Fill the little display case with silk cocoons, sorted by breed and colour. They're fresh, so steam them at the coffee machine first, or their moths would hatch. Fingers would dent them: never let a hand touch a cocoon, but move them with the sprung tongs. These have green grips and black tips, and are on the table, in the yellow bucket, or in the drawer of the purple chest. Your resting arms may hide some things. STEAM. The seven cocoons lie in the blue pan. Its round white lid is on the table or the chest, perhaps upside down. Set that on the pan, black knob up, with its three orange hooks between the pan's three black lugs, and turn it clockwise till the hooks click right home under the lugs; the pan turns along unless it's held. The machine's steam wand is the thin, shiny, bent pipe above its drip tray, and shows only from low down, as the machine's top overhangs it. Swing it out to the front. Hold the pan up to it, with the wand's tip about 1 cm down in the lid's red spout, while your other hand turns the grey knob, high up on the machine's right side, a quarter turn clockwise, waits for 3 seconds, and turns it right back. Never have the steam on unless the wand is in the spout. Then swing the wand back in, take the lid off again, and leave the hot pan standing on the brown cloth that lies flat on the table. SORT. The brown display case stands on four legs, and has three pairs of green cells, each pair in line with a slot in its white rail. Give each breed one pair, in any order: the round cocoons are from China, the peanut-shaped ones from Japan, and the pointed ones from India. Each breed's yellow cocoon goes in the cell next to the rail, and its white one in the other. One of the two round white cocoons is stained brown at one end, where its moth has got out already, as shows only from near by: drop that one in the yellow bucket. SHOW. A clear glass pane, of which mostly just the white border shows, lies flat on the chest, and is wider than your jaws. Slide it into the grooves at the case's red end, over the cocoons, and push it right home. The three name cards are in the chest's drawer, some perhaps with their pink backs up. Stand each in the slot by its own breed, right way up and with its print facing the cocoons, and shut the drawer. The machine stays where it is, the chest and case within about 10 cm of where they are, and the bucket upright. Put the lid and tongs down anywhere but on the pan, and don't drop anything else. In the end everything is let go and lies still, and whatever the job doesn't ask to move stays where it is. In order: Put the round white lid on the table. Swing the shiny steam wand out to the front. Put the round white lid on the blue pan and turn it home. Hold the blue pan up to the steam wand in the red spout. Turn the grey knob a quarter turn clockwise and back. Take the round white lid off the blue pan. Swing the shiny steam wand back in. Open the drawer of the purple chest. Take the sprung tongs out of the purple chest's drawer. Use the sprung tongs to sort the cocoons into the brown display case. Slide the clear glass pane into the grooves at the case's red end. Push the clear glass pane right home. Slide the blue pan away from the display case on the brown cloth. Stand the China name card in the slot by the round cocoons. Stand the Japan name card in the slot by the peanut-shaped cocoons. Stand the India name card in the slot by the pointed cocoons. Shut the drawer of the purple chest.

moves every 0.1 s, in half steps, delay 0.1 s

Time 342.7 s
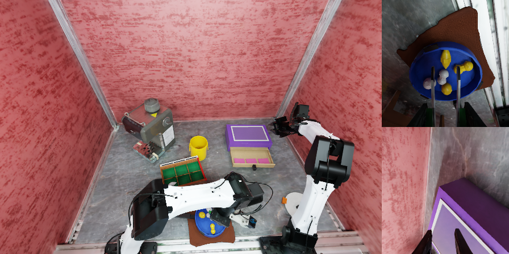C545 R615669417476572565527569433023 L526677303487599506459500409040

L508546501
L508542501
L507540503504500506500
L504540502503500508500
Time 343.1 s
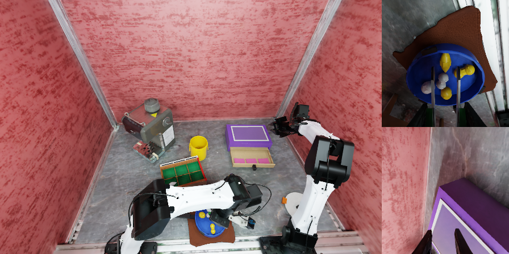C545 R615669417476572565527569433023 L526680303487599506459500409040

L502538501503500508500
L502534501503500508500
L504528502502500505500
L506526502
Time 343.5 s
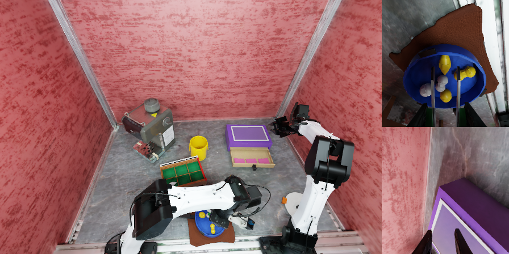C545 R615669417476572565527569433023 L526681303486599506459500409040

L506526502
L504526500502500505500
L502522501
L502514501
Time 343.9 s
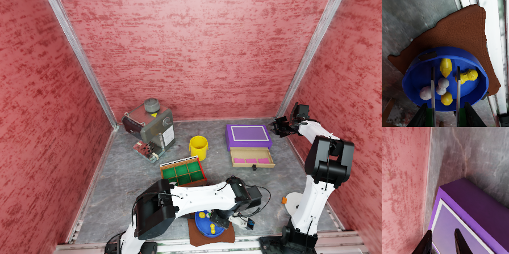C545 R615669417476572565527569433023 L526684303484598506459499409040

L502504501
hold
hold
hold
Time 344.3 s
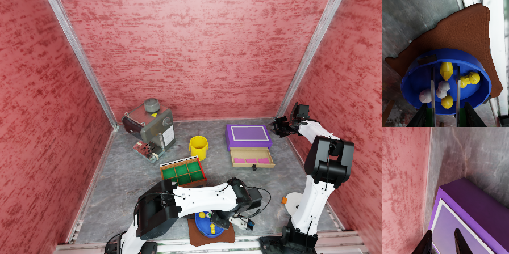C545 R615669417476572565527569433023 L526685303484598507460500409040

L500500500500500500489
L501500498500500500489
L501500498500500500493
hold
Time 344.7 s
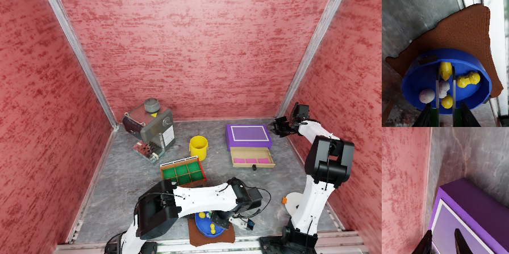C545 R615669417476572565527569433023 L526685303484598507460500409031

hold
hold
L488472497499500506500
L476444494498500510500
L482416497499500506500
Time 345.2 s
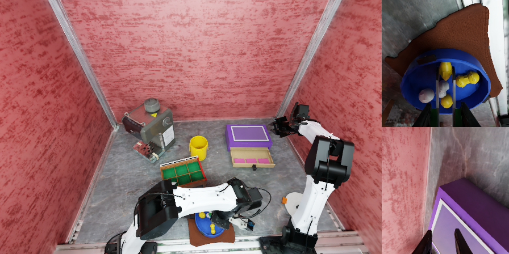C545 R615669417476572565527569433023 L526683303482598507460499409031

L492402499499500502500
L484410528499498497500
L472422555501496494500
L441434592501490494500
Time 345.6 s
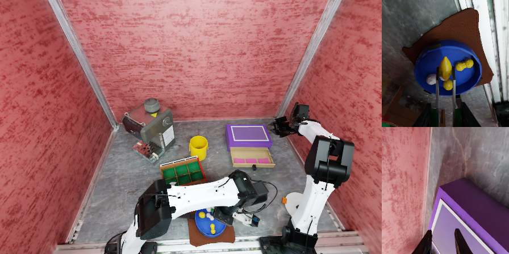C545 R615669417476572565527569433023 L527672306484598507460500408031

L420428625500484489500
L404418633504482485500
L395416629507484483500
L386426614509484489500
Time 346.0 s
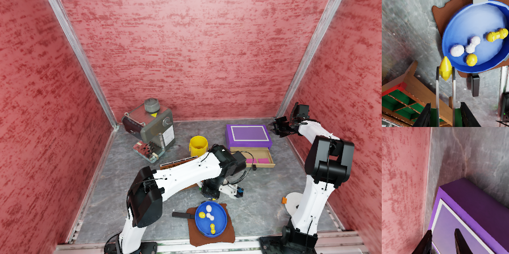C545 R615669417476572565527569433023 L513665328487599505475502403031

L377438604507484494500
L365456592504484500500
L356464582503484503500
L352476561500482504500
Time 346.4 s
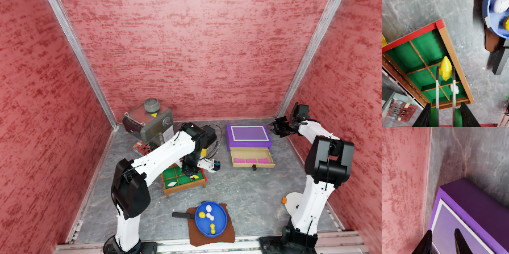C545 R615669417476572565527569433023 L493660346487599505490504401031

L352488541497482507500
L381496519493486506500
L409496509494490504500
L451490498
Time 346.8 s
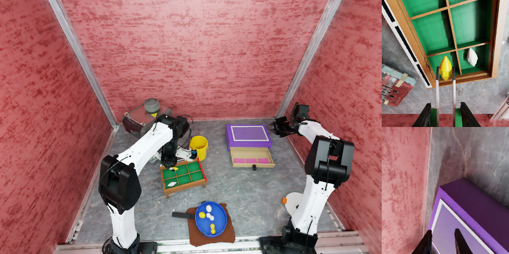C545 R615669417476572565527569433023 L472662353482598499504500400031

L477484492
L491482492
L493480491
L493480491
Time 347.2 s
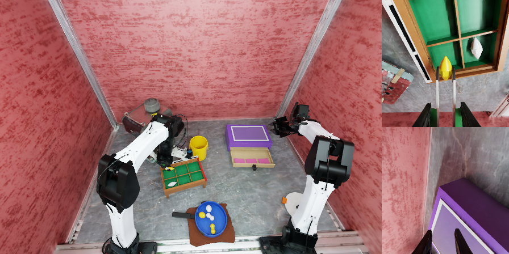C545 R615669417476572565527569433023 L470663353482598498504499400031

L493480491
L493482491
L492488492
L495496496
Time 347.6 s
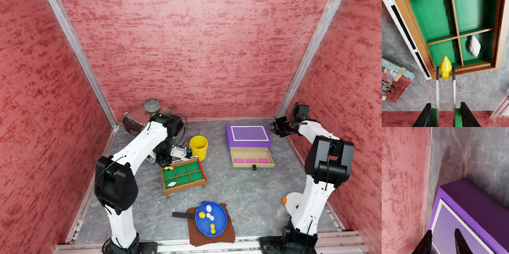C545 R615669417476572565527569433023 L469660352483598500502500400031

hold
hold
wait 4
L502524510503498499500
L506542516505498498500
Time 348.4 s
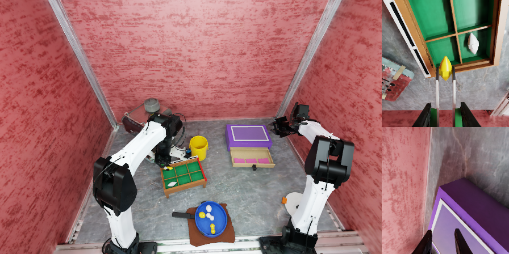C545 R615669417476572565527569433023 L469660352482598499502499400031

L508550521510498498500
L509542524511500496500
L509534524511500496500
L509524519511500496500
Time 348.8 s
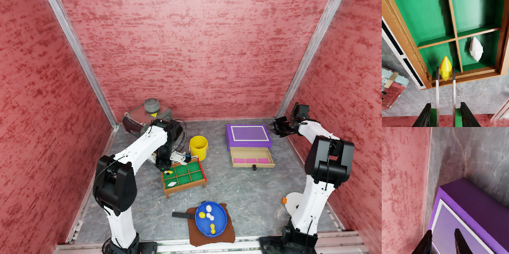C545 R615669417476572565527569433023 L468669352482598498502498400031

L508520517508500497500
L507512514508498497500
L506508511508498497500
L503512508505498498500
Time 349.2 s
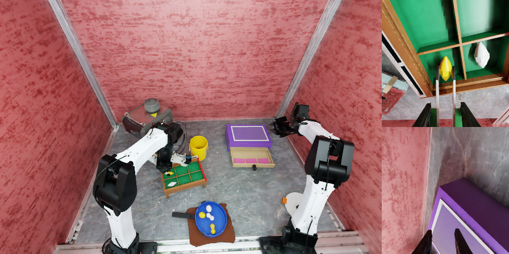C545 R615669417476572565527569433023 L469672352482598499502499400031

L503512503503500499500
L503512503
L504506506
L505502509
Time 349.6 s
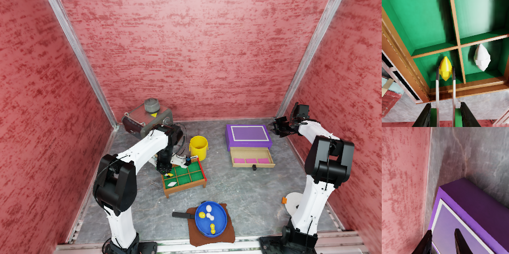C545 R615669417476572565527569433023 L468674351481598497502497400031

L507498509
L507496509
L507496509
L507496509
L505496509
L504496506
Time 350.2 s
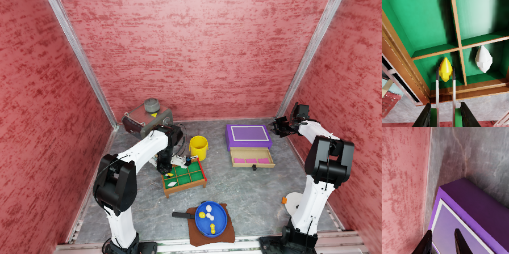C545 R615669417476572565527569433023 L468674352482598498502499400031

L503496503
L502496501
hold
hold
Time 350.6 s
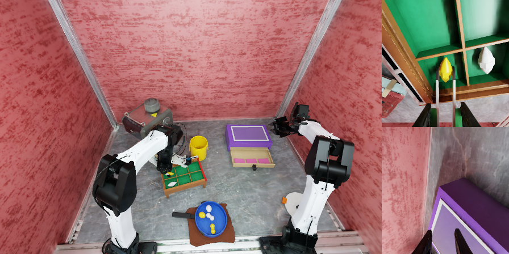C545 R615669417476572565527569433023 L469674352483598500502500400031

hold
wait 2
L500500500497498501506
L500500500497500501506
hold
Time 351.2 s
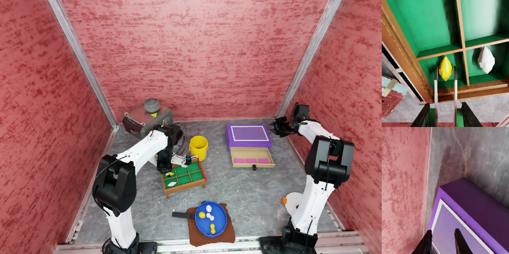C545 R615669417476572565527569433023 L469674352483598500503500400038

hold
L495468487492500503500
L489434476487500505500
L498414488495504502500
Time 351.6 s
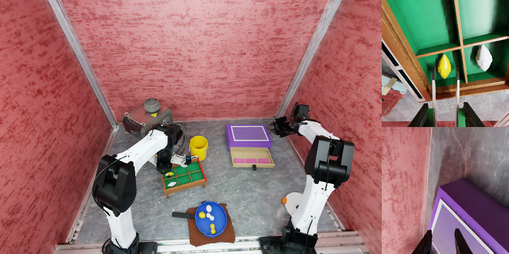C545 R615669417476572565527569433023 L469669352482598499503500400038

L510414498500508500500
L546446489503532499500
L579476479504554500500
L619500455506580501500
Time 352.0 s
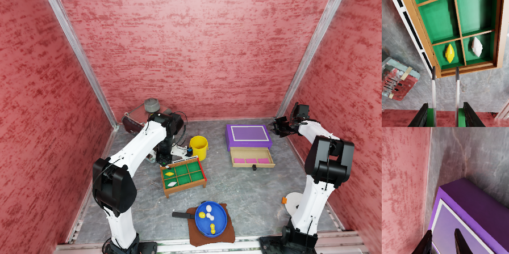C545 R615669417476572565527569433023 L475658352484599505492504400038

L642502443512594498500
L646506430515600496500
L642506422517602496500
L627520411515602500500
